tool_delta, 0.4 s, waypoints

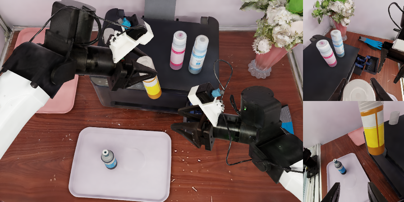R 68 581 250, -89 33 31, 40 25 88, 42. L -8 483 335, 86 47 22, 27 -5 -96, 36. Camera 830, 0 89 46, 100 0 0

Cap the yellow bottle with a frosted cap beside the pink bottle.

R501503493486490511493 L498439527517492490484
